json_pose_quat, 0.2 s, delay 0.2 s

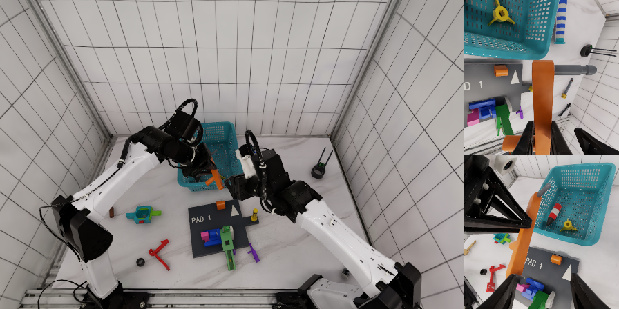R 292 -72 274, 58 56 -59, 50 -82 -29, 57. L 344 5 265, 22 -54 -81, 29 -76 59, 15. Camera -123 -60 886, 65 0 -76, 0 -100 0
{"right": {"position": [0.292, -0.072, 0.274], "rotation": [0.243, -0.874, -0.180, -0.381], "gripper": 0.057}, "left": {"position": [0.344, 0.005, 0.265], "rotation": [0.302, 0.936, 0.173, 0.061], "gripper": 0.015}}

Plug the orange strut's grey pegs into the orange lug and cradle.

{"right": {"position": [0.300, -0.076, 0.292], "rotation": [0.396, -0.842, -0.037, -0.365]}, "left": {"position": [0.343, 0.004, 0.262], "rotation": [0.298, 0.938, 0.170, 0.057], "gripper": 0.000}}
